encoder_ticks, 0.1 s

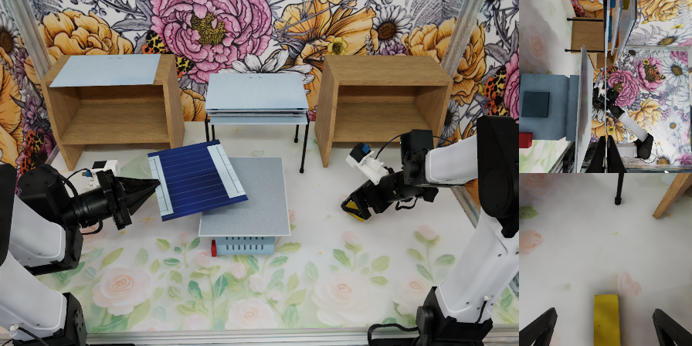R joints -6 94 44 -9 -30 -38, 358 -251 55, 49 46 -74, 68 -74 -1, 89. L joints 11 80 10 70 71 -92, 270 195 179, 51 -86 0, 2 1 100, 3. Camera -246 11 664, 75 -3 -66, -3 -100 2
1984,3117,2547,1948,1702,1610,89,2174,2955,2163,2845,2853,1000,3

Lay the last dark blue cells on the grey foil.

1974,3165,2531,1972,1712,1559,89,2083,3057,2231,2914,2881,987,0
